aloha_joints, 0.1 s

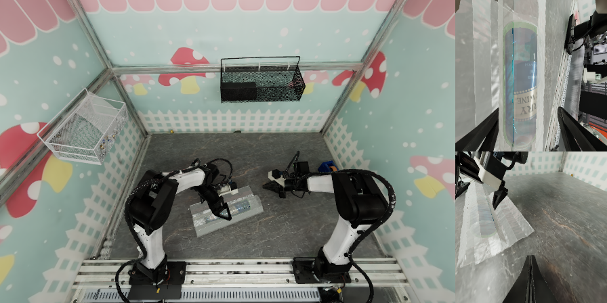R joints 2 110 48 -2 -63 -60, 339 -141 41, 16 89 -42, 98 -18 -2, 0. L joints -29 113 68 -54 47 36, 212 52 43, -44 -59 -67, -68 -26 68, 83. Camera -58 45 796, 63 0 -77, -1 -100 0
[-0.505, 1.968, 1.182, -0.944, 0.820, 0.620, 0.89, 0.034, 1.924, 0.842, -0.027, -1.091, -1.041, 0.00]

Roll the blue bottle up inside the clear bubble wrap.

[-0.493, 1.962, 1.213, -0.970, 0.785, 0.645, 0.98, 0.034, 1.924, 0.842, -0.027, -1.091, -1.041, 0.00]
